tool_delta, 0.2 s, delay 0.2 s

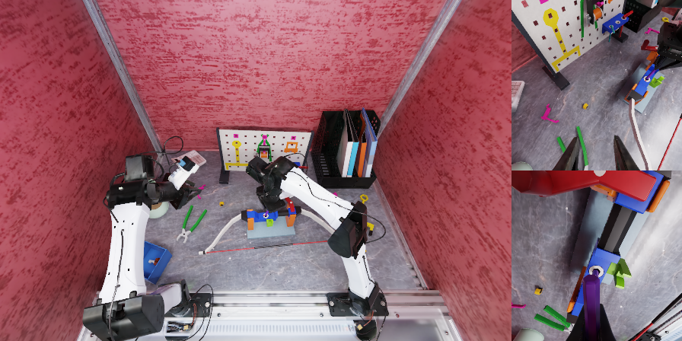R 57 713 405, -6 100 7, 44 9 -89, 8. L -193 584 399, 55 64 54, 70 0 -71, 34. Camera 879, 1 77 63, 100 -2 0

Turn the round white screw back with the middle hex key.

R500500502499500500526 L500500500500500500499
